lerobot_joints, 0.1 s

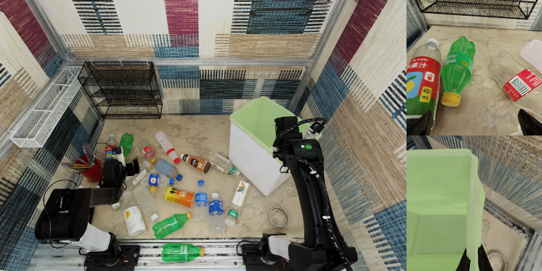R joints 3 73 90 -76 38 45, 272 -396 317, 41 -60 -69, -81 -59 4, 8. L joints 1 89 24 40 -4 -4, 392 321 76, 89 8 -44, 10 -99 2, 93. Camera -107 -49 914, 61 -1 -79, -1 -100 0
{"right_j1.pos": 3.2, "right_j2.pos": 73.0, "right_j3.pos": 90.2, "right_j4.pos": -76.5, "right_j5.pos": 38.2, "right_j6.pos": 44.7, "right_grip.pos": 9, "left_j1.pos": 1.0, "left_j2.pos": 89.2, "left_j3.pos": 24.0, "left_j4.pos": 39.8, "left_j5.pos": -3.5, "left_j6.pos": -3.7, "left_grip.pos": 100}

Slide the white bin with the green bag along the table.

{"right_j1.pos": 3.6, "right_j2.pos": 72.0, "right_j3.pos": 88.3, "right_j4.pos": -79.8, "right_j5.pos": 44.1, "right_j6.pos": 54.0, "right_grip.pos": 0, "left_j1.pos": 1.0, "left_j2.pos": 89.2, "left_j3.pos": 24.0, "left_j4.pos": 39.8, "left_j5.pos": -3.5, "left_j6.pos": -3.7, "left_grip.pos": 100}
